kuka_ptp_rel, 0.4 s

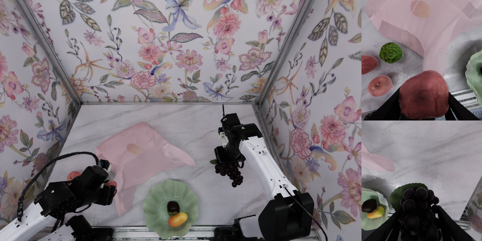R joints 11 80 73 -75 1 0, 255 -255 170, 15 1 -99, 18 -98 1, 62. L joints -41 40 40 -65 -12 -27, 147 223 132, 45 -11 -88, -20 -98 2, 65. Camera -127 -62 884, 64 -1 -77, 0 -100 1

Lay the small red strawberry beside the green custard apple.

R: GRIP(51.2)
L: PTP_REL {A1 24.36, A2 -2.51, A3 -7.26, A4 4.73, A5 13.32, A6 25.92}
L: GRIP(59.7)
